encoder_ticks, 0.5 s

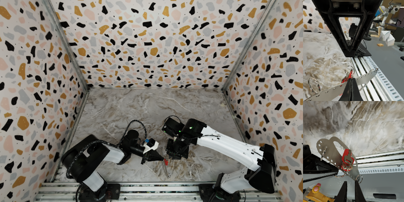R joints 55 85 76 -74 -14 75, 124 -53 164, -12 23 -97, -32 -93 -18, 13. L joints -40 93 21 54 69 4, 126 -4 129, -33 -94 -11, -93 31 21, 2. Camera -121 57 875, 64 -1 -76, 0 -100 2
2679,3015,2908,1211,1894,2896,13,1589,3105,2290,2657,2832,2098,2

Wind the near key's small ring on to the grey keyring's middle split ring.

2812,2993,2880,1271,2178,2993,12,1589,3094,2276,2717,2739,1890,0
